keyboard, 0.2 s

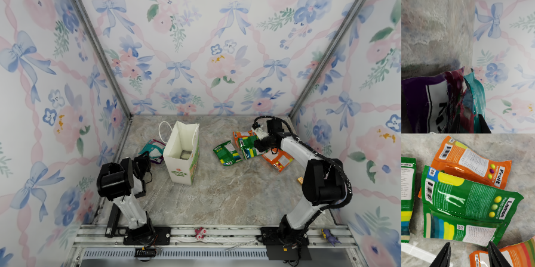R 334 787 552, -12 86 49, 88 -13 45, 44. L -294 823 506, 5 23 97, -3 -97 24, 20. Camera 887, 1 78 62, 100 -1 0

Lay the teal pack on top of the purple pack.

R> x1 L> x2
